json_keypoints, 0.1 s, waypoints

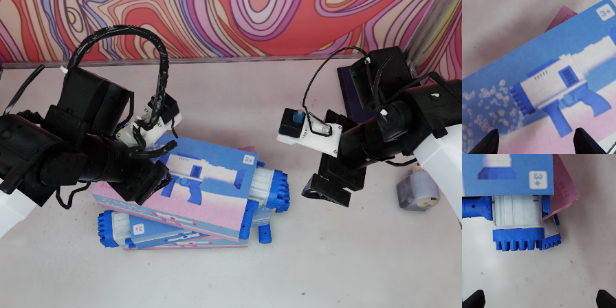R 303 -172 238, 16 41 -90, 95 -32 3, 93. L 302 95 253, 35 -36 -86, -71 -70 0, 65. Camera 20 -17 795, 49 -3 -87, -3 -100 2
{"right": {"points": [283.6, -221.1, 346.0, 249.8, -154.0, 236.7, 356.5, -190.3, 239.6]}, "left": {"points": [259.9, 138.5, 357.1, 272.0, 65.1, 253.7, 332.5, 125.2, 253.3]}}

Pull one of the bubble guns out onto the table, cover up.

{"right": {"points": [273.4, -209.7, 350.6, 231.4, -148.0, 241.0, 339.6, -179.9, 239.7]}, "left": {"points": [259.5, 137.3, 356.3, 272.9, 63.6, 253.3, 332.9, 124.1, 253.1]}}
